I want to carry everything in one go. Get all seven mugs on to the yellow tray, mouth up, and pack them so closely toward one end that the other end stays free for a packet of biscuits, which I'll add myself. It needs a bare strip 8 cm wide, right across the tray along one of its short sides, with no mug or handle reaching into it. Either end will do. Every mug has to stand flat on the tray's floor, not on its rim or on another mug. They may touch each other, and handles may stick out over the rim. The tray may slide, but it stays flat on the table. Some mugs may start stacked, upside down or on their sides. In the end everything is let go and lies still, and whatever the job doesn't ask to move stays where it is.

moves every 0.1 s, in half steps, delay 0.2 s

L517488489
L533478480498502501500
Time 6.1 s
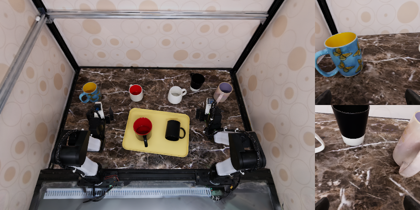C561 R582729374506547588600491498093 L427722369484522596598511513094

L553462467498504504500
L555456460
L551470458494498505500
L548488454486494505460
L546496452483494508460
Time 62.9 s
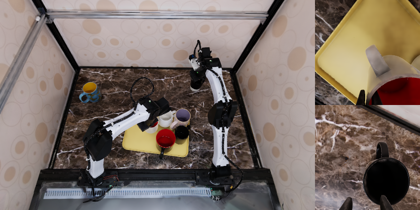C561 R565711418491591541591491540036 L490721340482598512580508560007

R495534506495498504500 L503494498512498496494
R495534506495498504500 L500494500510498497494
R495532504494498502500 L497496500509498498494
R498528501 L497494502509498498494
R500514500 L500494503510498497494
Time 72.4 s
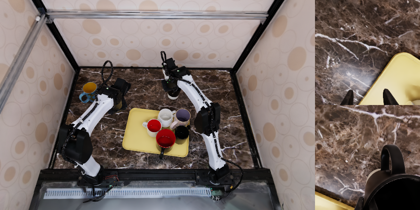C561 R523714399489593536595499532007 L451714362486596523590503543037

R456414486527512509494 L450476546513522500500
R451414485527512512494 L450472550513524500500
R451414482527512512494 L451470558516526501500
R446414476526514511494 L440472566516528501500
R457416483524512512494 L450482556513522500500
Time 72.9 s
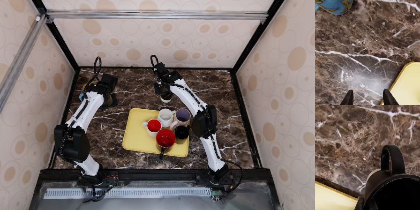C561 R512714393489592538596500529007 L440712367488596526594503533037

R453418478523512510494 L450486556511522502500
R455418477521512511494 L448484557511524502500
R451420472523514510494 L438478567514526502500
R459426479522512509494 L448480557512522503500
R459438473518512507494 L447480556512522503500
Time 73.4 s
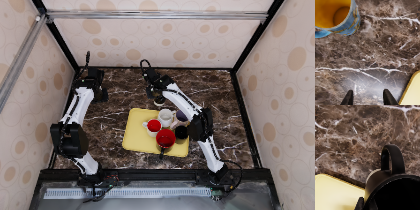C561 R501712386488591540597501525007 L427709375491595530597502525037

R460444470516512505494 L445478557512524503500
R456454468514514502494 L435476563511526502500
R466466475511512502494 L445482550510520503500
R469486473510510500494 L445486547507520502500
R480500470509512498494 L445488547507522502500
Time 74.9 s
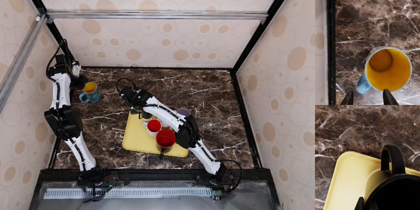C561 R483719366495593537598498518007 L396708396495593536600504504037

R503490510511502494494 L495516529510506500500
R503494510511502494494 L495520529510506500500
R503494508511502494494 L493522528507504500500
R503490508511502494494 L493524528507504500500
R503486508511502494494 L494520525507504500500
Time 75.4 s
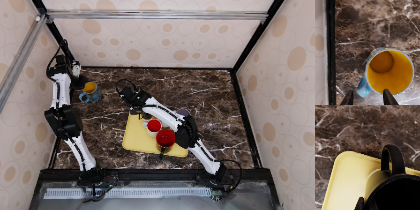C561 R483722366497593537598496517007 L396709397496593537600504503037

R503486510512502496494 L494512525510504500500
R503480510512502496494 L494506522510504500500
R503474510513502497494 L495506519508504501500
R503472510513502497494 L495504519508504501500
R503472510513502497494 L496504518508504501500
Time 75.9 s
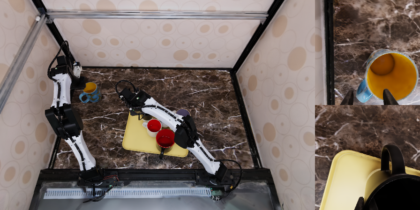C561 R483724365498593536598495517007 L396712398496593536600503503037

R503474510512502499494 L497504515507504500500
R503478508510502500494 L496504511
R504484505 L496500508
R502486503 L498502504
R500486500
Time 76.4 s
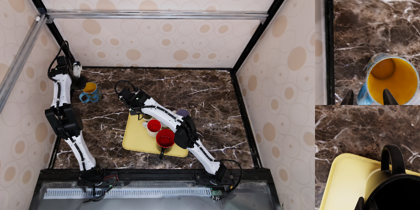C561 R483722366500592540598493516007 L395712400497592540600503501037

R500488500
R499488498
R499488498
R499486498
R499488498
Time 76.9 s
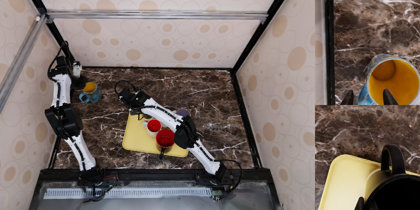C561 R484722367501591541598492516007 L395712400497592540600503501037

R500492500
hold
R500504500
R500504500
R500504500
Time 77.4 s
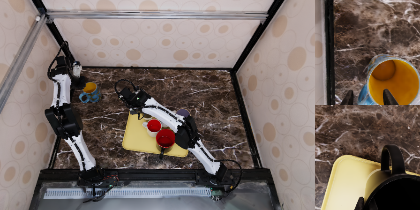C561 R483720367499591542599493516007 L395712400497592540600503501037

R500504500
R500506500
R500504500
R500504500
R500508500500504497494 L499524506
R502512499502506496494 L497542510500498500500
R502512499504508495494 L497550512
R504522499504506495494 L497552515
R509528498502504493494 L495542519501496502500
R513534500501502494494 L493532518504496502500
R510520503 L493522513504496502500
R509500506 L494514509504496502500
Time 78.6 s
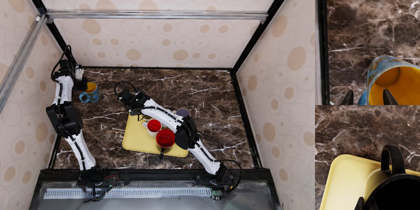C561 R484723366502591541599491513007 L395721401498592538600502501037

R515494506 L496506508
R519496505 L496506505
R522498506 L497506502
R522500506 L498506501
R522500506 L498506501
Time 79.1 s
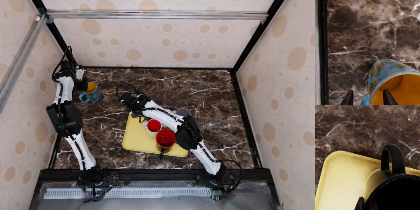C561 R486726365502591542599492513007 L394723403497592540600503501037

R519500508 L498504501
R516500511
R513500510
R513500510
R513500510
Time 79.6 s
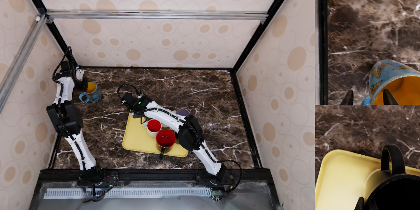C561 R487726364501591542599492513007 L394724403496592540600503503037

R512500509
R509500506
R507500502
hold
hold
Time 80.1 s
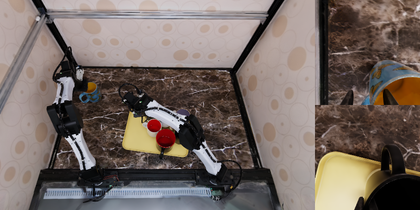C561 R488726365502590543599492513007 L394724403496592540600503503037

hold
hold
R502500499500500500525 L499500498500500500463
R499500498500500500525 L499500498500500500463
R499502498500500500518 L499500498500500500485
R496512495 L499498498500500500492
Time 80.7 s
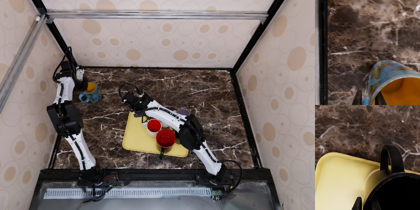C561 R489725366503590544599491513021 L394724403496592540600503503012

R495516494 L499500498500500500492
R495516494 L497500500500500500492
R494504489493500500500 L500476497
R495492486493500500500 L502454496
R495480484494500502500 L523440480500496500492
R494472482 L541428468503494500492
R495478481494500502500 L542426473508494501492
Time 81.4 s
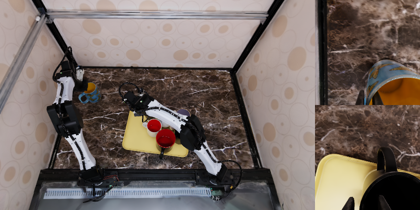C561 R489722366503589545599490513031 L394724401496593537600503503009

R507470480495502504500 L554422459510494500492
R516466475496504505500 L554418456516492501492
R528458471495506506500 L556416452517488502492
R523464475496506505500 L539418475521490501492
R541474478497508510500 L538420481524488502492
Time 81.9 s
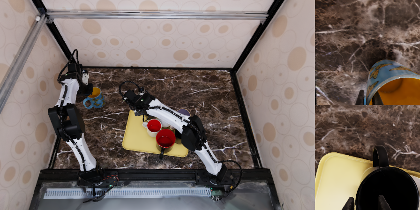C561 R491718365504589545599490512031 L405722391496595530600503505009

R561488478496512511500 L539430475522488503492
R580490477497516512500 L547436459520486503492
R551480494501514517500 L541436474520490503492
R545478496503516520500 L540434477521488501492
R547486492501516522500 L541436474521486501492
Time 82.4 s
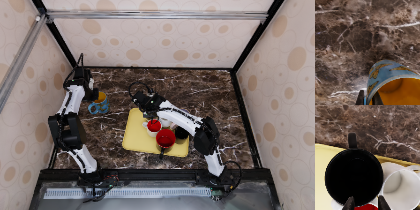C561 R504714360505590544599491506031 L415719380493595530600504509009

R566494485499518518500 L547440459520484500492
R550492492498516517500 L538442471519488498492
R546486495502516519500 L538442471519486498492
R550490490500516520500 L540446467517484499492
R568494483499518518500 L549452452516484501492
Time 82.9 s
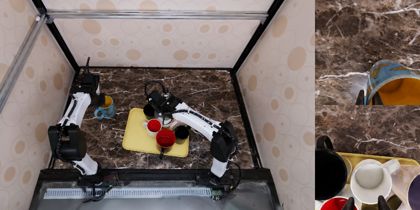C561 R518710358503589546600499496031 L425715372492594532599504513009

R548492491499516518500 L541454464514486499492
R547488492500516520500 L538454464514484499492
R550494490500516520500 L537456459514482499492
R567496486499518518500 L544458449513482500492
R548494491499514516500 L536460458512486499492
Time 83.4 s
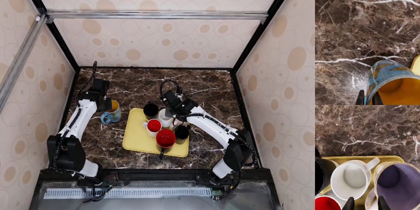C561 R532707356501588547599506485031 L435713363490594533598505518009

R544492492499514518500 L534460459512484499492
R550496490499514518500 L534462456512482499492
R566498485497516520500 L542464446510480500492
R547494489498512517500 L534466456510484497492
R543492490499510516500 L532466456510482497492
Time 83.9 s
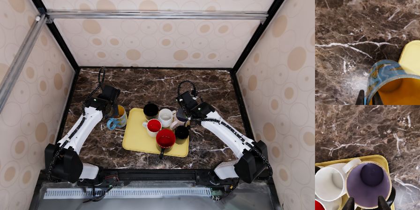C561 R547705353501587549595514473031 L445711352488593534597505522009

R549498488497508515500 L532468453510480500492
R566500485497510515500 L539468445511480502492
R547498489498508514500 L530470457509484498492
R539498488497504512500 L527472457509484498492
R537502486494502512500 L529472455510484500492
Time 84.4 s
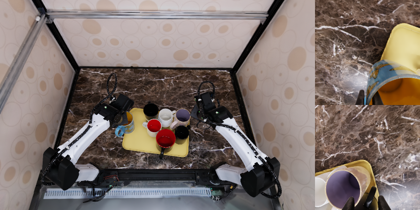C561 R562702352501586551589522461031 L457709342487593534597505524009

R553504484494504512500 L542470446510486500492
R535504486496500511500 L530470460509488498492
R522504489494496509500 L528472464509486498492
R516506491494494509500 L532474466510486500492
R523506490494496509500 L547476459511488502492
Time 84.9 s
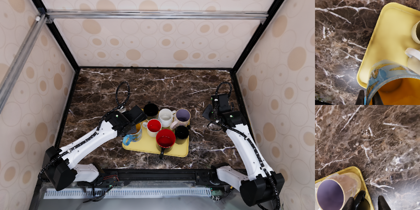C561 R574699350501585553584527454031 L467709331487594532597505525009

R516504491496496508500 L539476472509490498492
R498506494496492508500 L525492486512486499492
R486510498495490506500 L515500496512486499492
R486512501495492506500 L515508496510488500492
R487510500495494506500 L513514497508492501492
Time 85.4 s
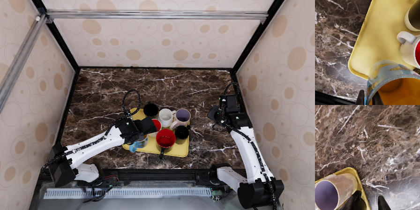C561 R579699348500585553583529453031 L476710323486593533596504527009

R487510500495494506500 L504514502508492501492
R490510500495496504500 L499510508508494501492
R494508502 L496506511508496501492
R497508502 L496506511510496503492
R498504501 L496506511510496503492
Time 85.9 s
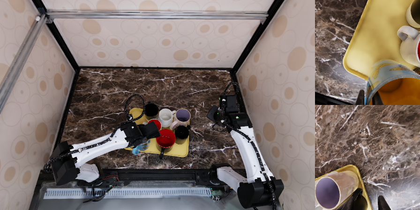C561 R578699348497586552584530455031 L478715321486593533595504530009

L496506511510496503492
L496504511510498503492
L495496514510498503492
L495490514508498504492
L494488512508498504492
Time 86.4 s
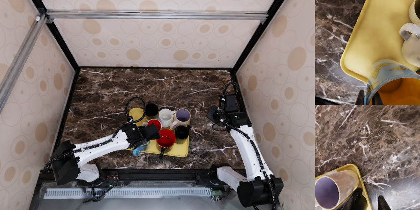C561 R578700348496586551584530455031 L478719321486593533595504531009

L494486512508498504492
L493484510508498504492
L493484510508498504492
L493486510507498502492
L497486510506498501492
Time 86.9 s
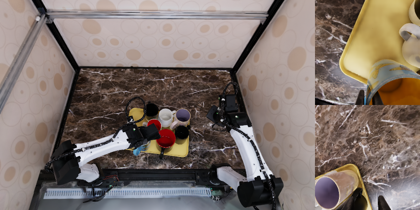C561 R578700348496586551584530455031 L478719321485593534595504531009

L499488506
L501490504
L500492503
L501496502
L500498500
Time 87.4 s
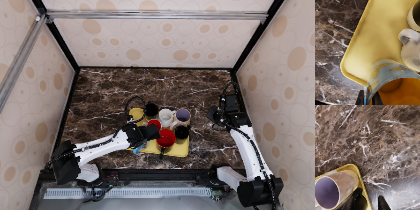C561 R578700348496586551584530455031 L478718322484592536595504531009

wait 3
L500502500
L501504502497498500492
L506516501
L512524499
L512528499
L515526496
L516524495
